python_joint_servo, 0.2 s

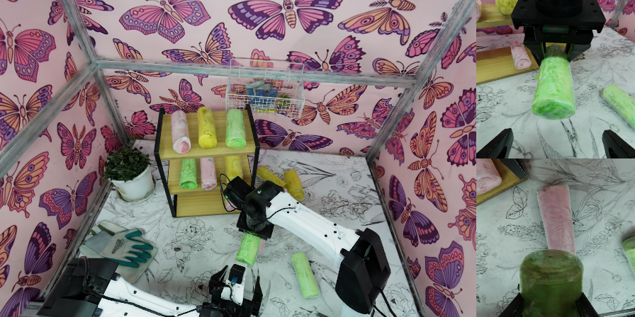R joints 50 106 93 -71 11 63, 266 -45 142, 20 -4 -98, -25 -97 -2, 40. L joints -97 90 52 -29 -69 -67, 122 -10 156, 90 -24 -35, -24 -97 3, 84. Camera -102 2 882, 67 3 -75, 7 -100 3
right.servo_j([0.864, 1.849, 1.621, -1.239, 0.186, 1.103])
right.gripper.move(0.040)
left.servo_j([-1.691, 1.565, 0.899, -0.505, -1.197, -1.174])
left.gripper.move(0.084)

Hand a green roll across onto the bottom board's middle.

right.servo_j([0.875, 1.861, 1.635, -1.272, 0.192, 1.122])
right.gripper.move(0.024)
left.servo_j([-1.696, 1.572, 0.890, -0.527, -1.199, -1.164])
